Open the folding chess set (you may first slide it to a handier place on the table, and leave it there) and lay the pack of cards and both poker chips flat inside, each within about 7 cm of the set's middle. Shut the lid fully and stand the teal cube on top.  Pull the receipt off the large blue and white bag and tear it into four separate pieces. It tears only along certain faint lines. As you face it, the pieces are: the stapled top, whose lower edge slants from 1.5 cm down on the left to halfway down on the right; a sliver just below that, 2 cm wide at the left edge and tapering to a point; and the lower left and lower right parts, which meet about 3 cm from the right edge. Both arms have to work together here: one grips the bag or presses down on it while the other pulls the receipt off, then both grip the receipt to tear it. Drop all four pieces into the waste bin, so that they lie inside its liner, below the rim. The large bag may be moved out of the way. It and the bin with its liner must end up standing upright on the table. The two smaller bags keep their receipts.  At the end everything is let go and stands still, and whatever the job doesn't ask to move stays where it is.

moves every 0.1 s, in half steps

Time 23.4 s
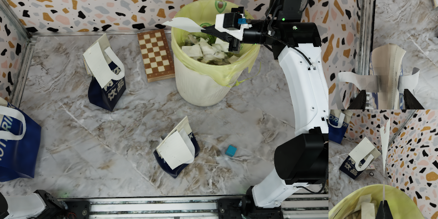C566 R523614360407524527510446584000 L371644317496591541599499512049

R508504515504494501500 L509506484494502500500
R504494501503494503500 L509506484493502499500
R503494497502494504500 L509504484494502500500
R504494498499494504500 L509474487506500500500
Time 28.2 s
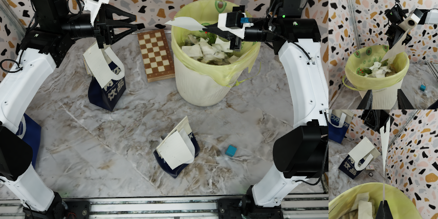C566 R524615362406522524509445583000 L483609362599506513513498401032

L553486510515524489500
L543488506514520491500
L537488504512518492500
L540492506511518491500
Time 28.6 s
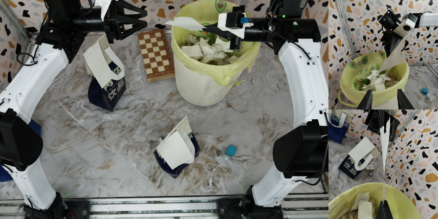C566 R524615362406522524509445583000 L489607363600501504504505400032

L540502506507516493500
L534506507505514494500
L529504507505512494500
L526500507507512495500
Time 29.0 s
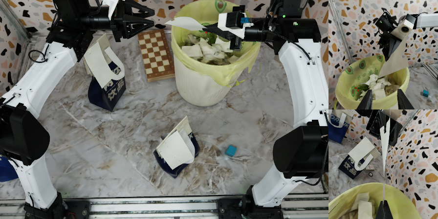C566 R524615362406522525509445583000 L493608364600499499499508400032

L527500506507512495500
L529504507504512496500
L524508506503510497500
L519510506499508499500
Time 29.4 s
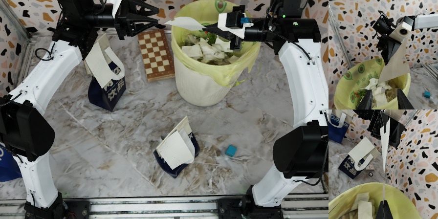C566 R524615362406522525509445583000 L495607364600497495496510401032

L512508505
L510506504
L512508505
L510510507
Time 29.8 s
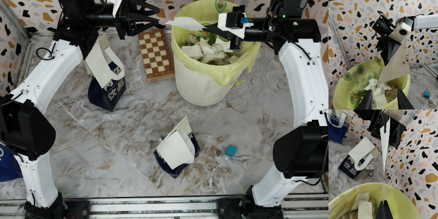C566 R524615362406522525509445583000 L496607364600497494495510401032

L509510505
L506508503
L504502501
hold
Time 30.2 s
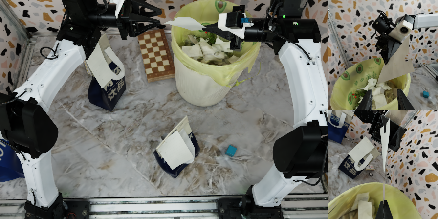C566 R524615362406522525509445583000 L497608365600497493493509401032

hold
hold
hold
hold
L507506495515498498500
